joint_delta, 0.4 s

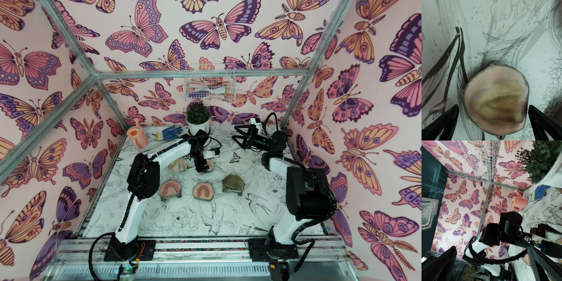R joints -2 102 55 63 -68 92, 423 -165 278, 40 91 11, 24 1 -97, 95. L joints -34 135 113 -56 10 41, 401 -5 36, 7 -26 -96, -97 -24 -1, 94. Camera -49 -48 798, 64 0 -77, -1 -100 -1

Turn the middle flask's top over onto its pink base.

L492533534488500496501
